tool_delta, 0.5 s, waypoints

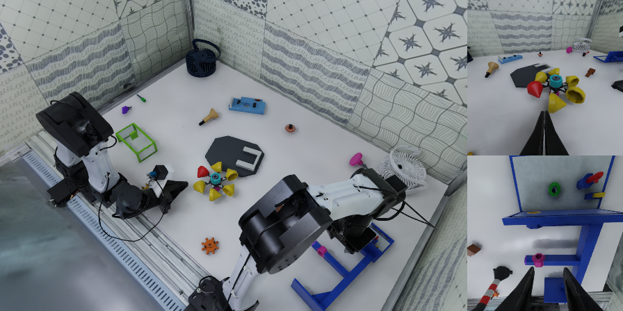R 271 769 322, -1 100 -2, 60 -1 -80, 39. L -147 798 511, 82 19 54, 55 0 -84, 0. Camera 856, 0 79 62, 100 0 0

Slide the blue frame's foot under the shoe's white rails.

R520570512502502497499 L500500500500500500500
